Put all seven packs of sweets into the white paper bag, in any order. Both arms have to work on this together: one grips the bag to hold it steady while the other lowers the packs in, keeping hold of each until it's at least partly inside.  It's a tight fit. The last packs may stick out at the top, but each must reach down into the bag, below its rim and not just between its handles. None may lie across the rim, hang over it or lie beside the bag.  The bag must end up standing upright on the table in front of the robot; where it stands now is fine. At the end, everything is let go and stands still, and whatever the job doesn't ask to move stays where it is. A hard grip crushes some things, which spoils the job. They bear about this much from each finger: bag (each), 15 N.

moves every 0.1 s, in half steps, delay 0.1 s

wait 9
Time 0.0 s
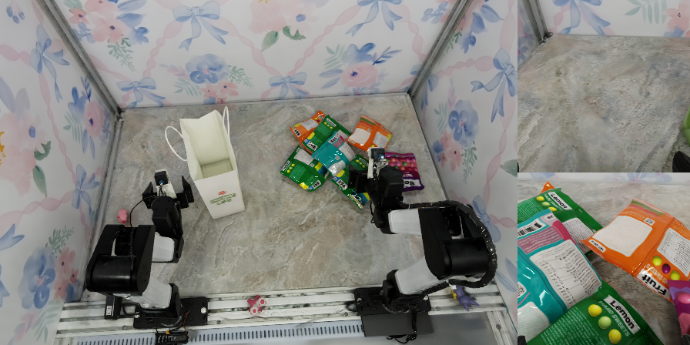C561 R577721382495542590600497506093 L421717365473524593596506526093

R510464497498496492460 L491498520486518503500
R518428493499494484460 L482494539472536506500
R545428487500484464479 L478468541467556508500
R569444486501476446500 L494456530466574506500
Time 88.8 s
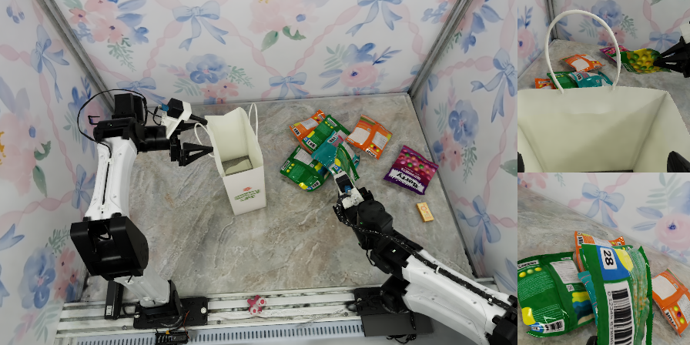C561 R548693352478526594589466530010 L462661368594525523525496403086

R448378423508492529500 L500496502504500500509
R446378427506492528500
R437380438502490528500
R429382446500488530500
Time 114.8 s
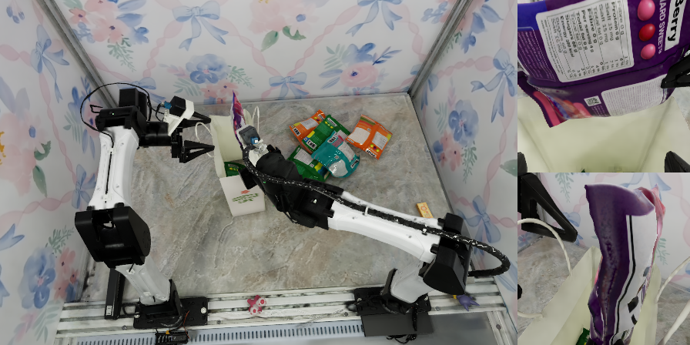C561 R485660358451526583585491552010 L464660368595525517518499402083

R520550507
R520524509506502508500
R516492509507502510500
R514488507506502508500
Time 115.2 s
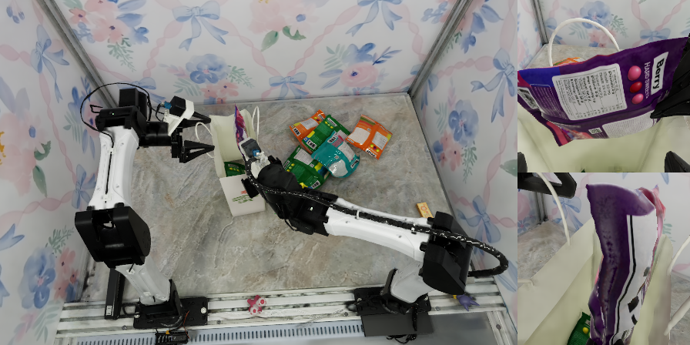C561 R485670359451527583584490553010 L464660368595525517518499402083

R516488507
R516490505
R516490505
R516490505
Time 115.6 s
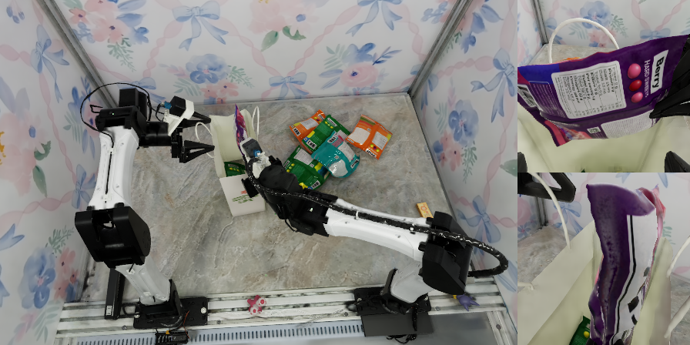C561 R485670359450526583584491553010 L464660368595525517518499402083

R516490505
R512490503
R506492500
R500494498
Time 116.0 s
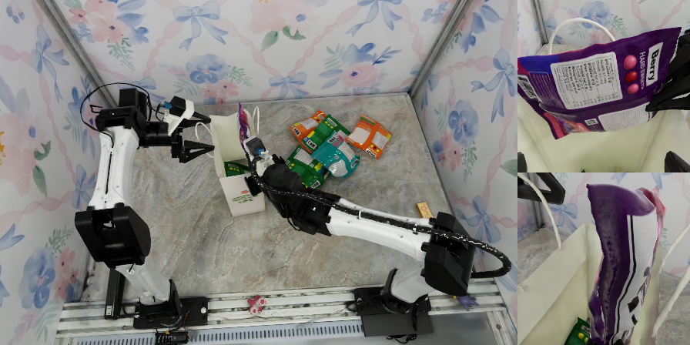C561 R487669360451525584585491552010 L464660368595525517518499402083

hold
hold
hold
R498500498500500500522
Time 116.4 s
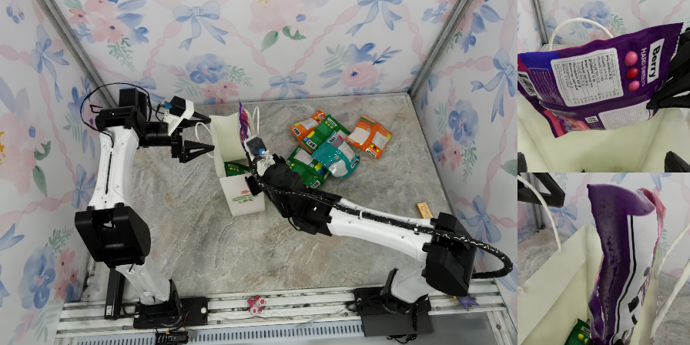C561 R487669360451524584585491552010 L464660368595525517518499402083

R498500498500500500522
R500502498500500498513
R498510498
R498514498
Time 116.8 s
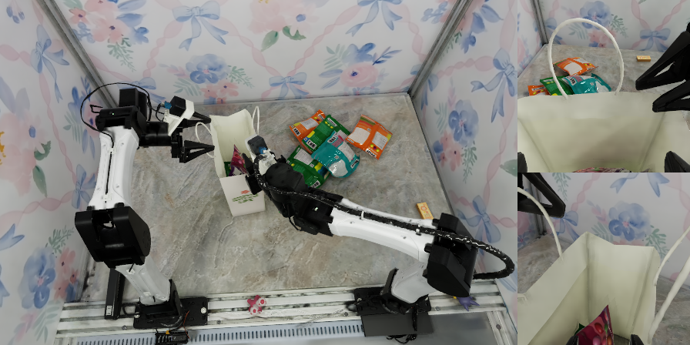C561 R488667360451522584585493552032 L464660368595525517518499402083

R498514500
R500514502
R500514502
R518494471
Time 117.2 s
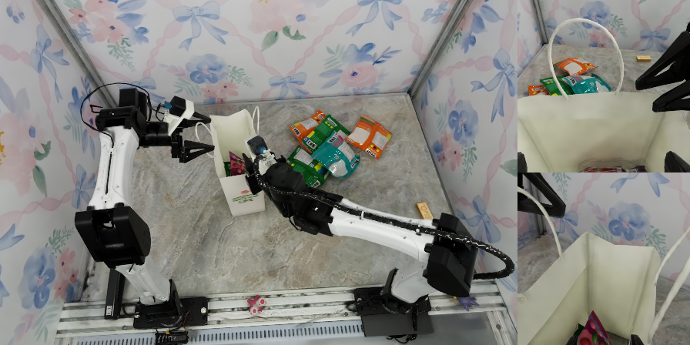C561 R488667360451522584585492552032 L464660368595525517518499402083

R536474440
R569458408496502500500
R595452389496502506500
R615500453478516501531
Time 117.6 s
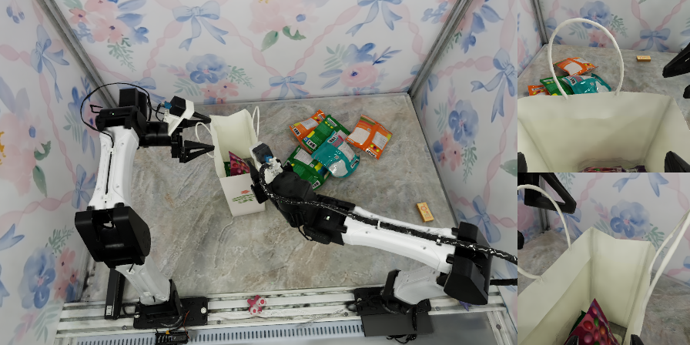C561 R493662350449523583584491554032 L464660368595525517518499402083

R617556521463530490531
R607610582447540483516
R596636602437542480500
R591626597432540492500
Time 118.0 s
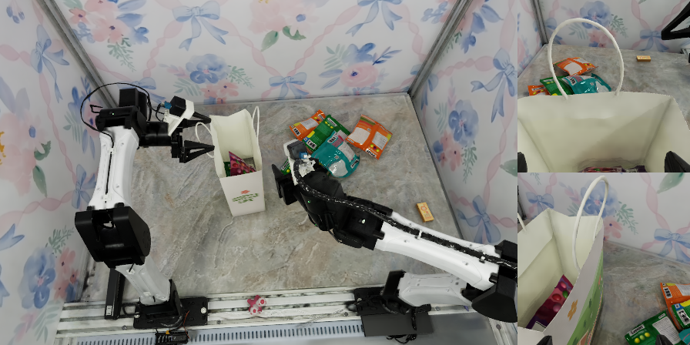C561 R512665353463535586591497541062 L464660368595525517518499402083

R587612589432542502500
R585606585431544510500
R581602585429548514500
R571602588429550516500
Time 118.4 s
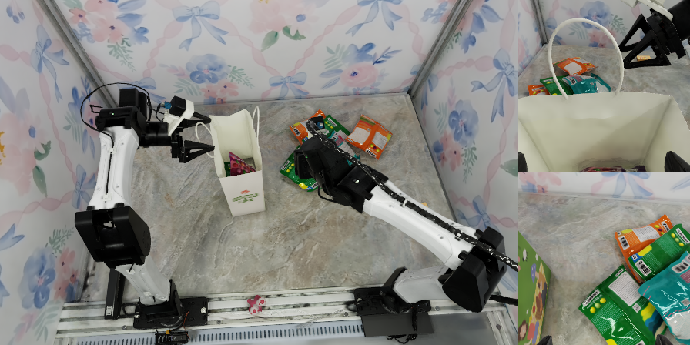C561 R528681371486561578599504515062 L464660368595525517518499402083

R567600588429550518500
R566600580431552520500
R568602572431556520500
R577608557433560522500
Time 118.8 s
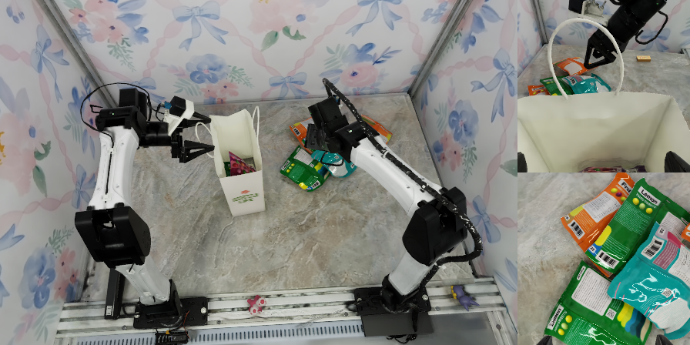C561 R540694390499582558598512484062 L464660368595525517518499402083

R584614543433562522500
R577604516441554519500
R566588500449546515500
R533556478463528510500
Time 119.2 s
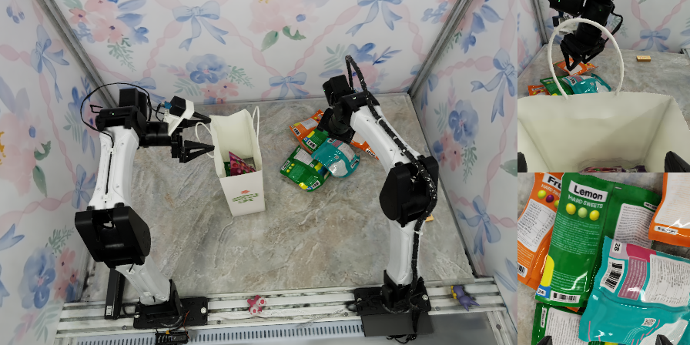C561 R554708403505594534587513453062 L464660368595525517518499402083

R511532475473516508500
R499520474482508505500
R497518480486504503500
R497522482486502501500
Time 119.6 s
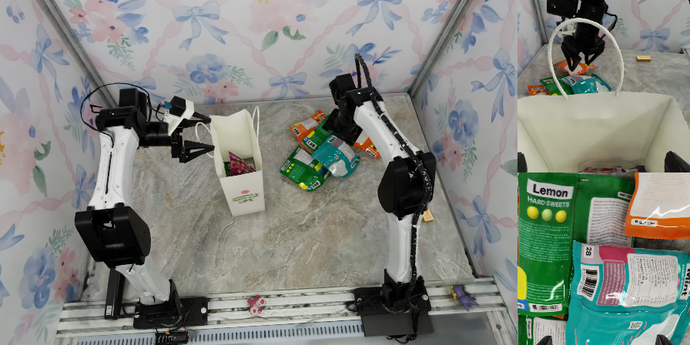C561 R557711402504596527582512444062 L464660368595525517518499402083

R499522482486502501500
R499520486488502501500
R499516490492502502500
R498506494
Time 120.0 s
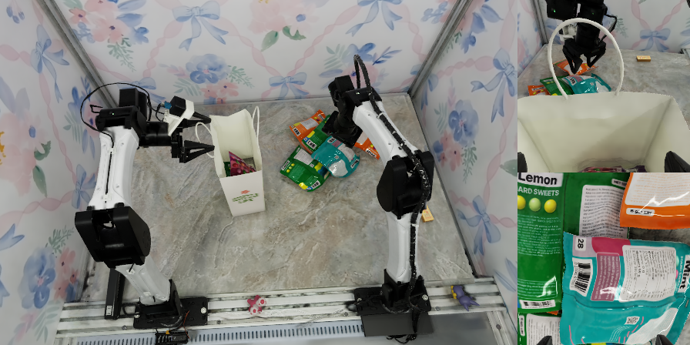C561 R557713401504598522582509443062 L464660368595525517518499402083

hold
hold
hold
hold
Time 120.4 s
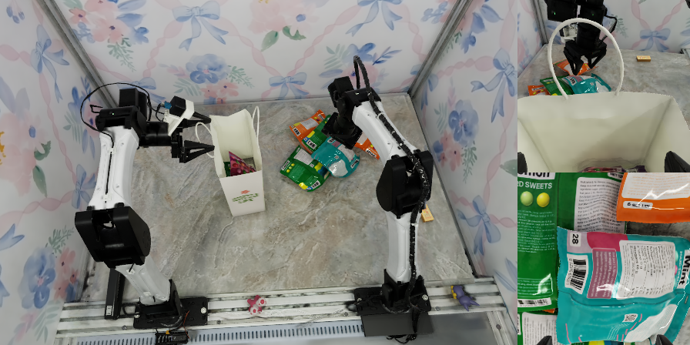C561 R557714400504598520581509443062 L464660368595525517518499402083

R500532504506498502500
R498566508508498504500
R498582504508498506500
R495560512512498507500
R495530524518498507500
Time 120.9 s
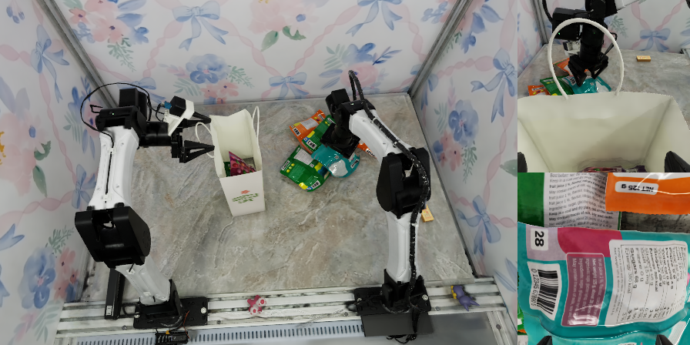C561 R557726398503599517582507443062 L464660368595525517518499402083

R497526524516498505500
R508534500506488494500
R519544477497476482500
R529552452490464473500
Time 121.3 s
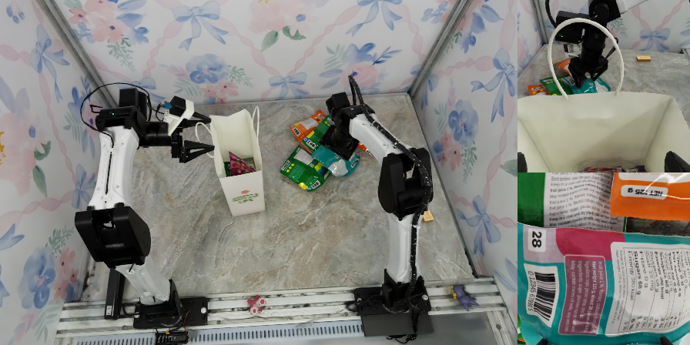C561 R557727398503598521582510444062 L464660368595525517518499402083

R540560430484454465500
R547560411482440469500
R552556395482428473500
R548536397487412481500
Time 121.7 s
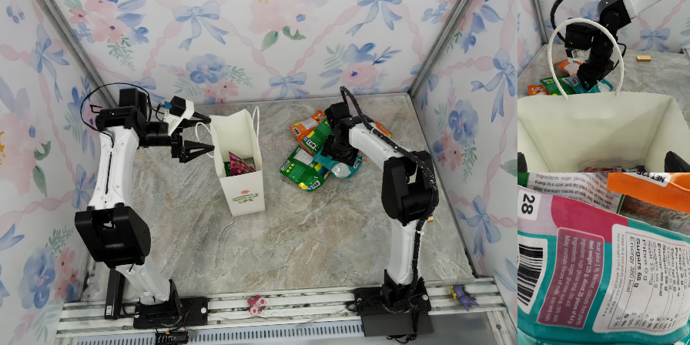C561 R559731393508597524593501464063 L464660368595525517518499402083

R550532389483404483500
R544526402485394487500
R535524412486386491500
R529522420488380493500
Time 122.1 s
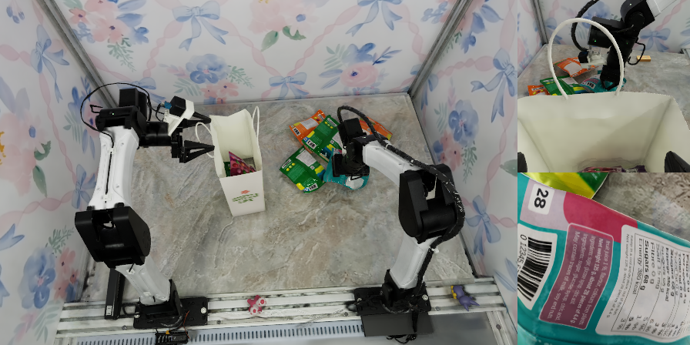C561 R565732380504597525600494508063 L464660368595525517518499402083

R524522423488376493500
R522520431490374495500
R520518437490374495500
R515518443490390495500
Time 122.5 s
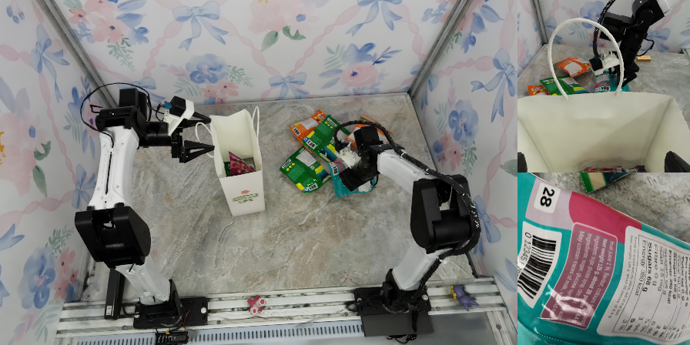C561 R569733374493597523580491560063 L464660368595525517518499402083

R511516447490406497500
R505516450490436499500
R503514456490460499500
R498500460490478501500
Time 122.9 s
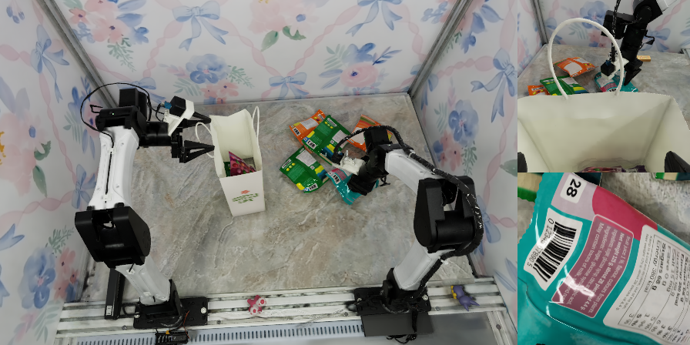C561 R571733371487597519550490586063 L464660368595525517518499402083

R498486460490486501500
R491456451494490492500
R485424445499490482500
R478418435514490461500
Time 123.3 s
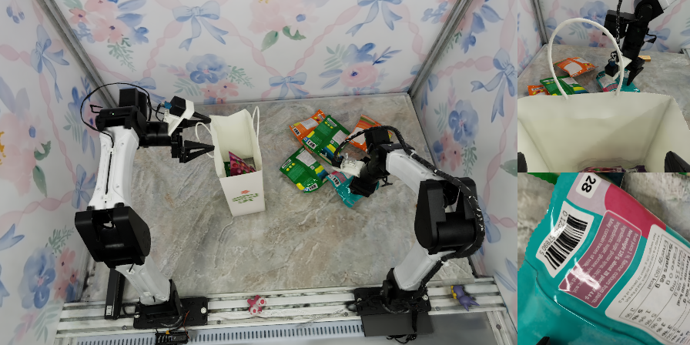C561 R571731368488598516544490589063 L464660368595525517518499402083

R472426430525490445500
R482452425538496438500
R504476422546504437500
R522486435557510443500
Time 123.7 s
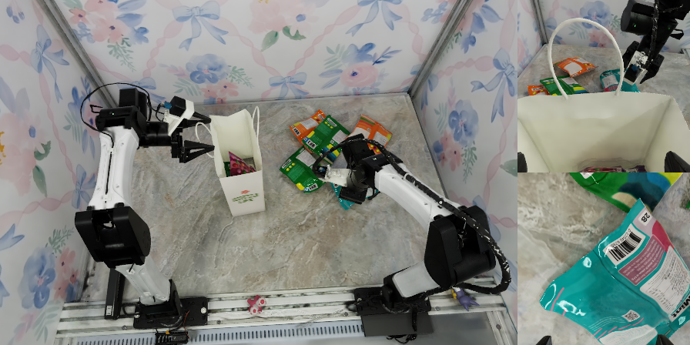C561 R561720358507595530529469591063 L464660368595525517518499402083

R525476455573512452500
R524474469584512467500
R521478475591510477500
R523482481595510487500
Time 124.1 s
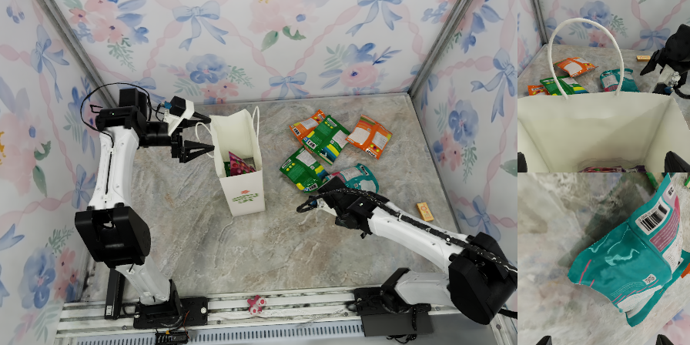C561 R561720346526579556514439578063 L464660368595525517518499402083

R521480485597508494500
R518492505576510500500
R515504521554512507500
R510496527535514510500
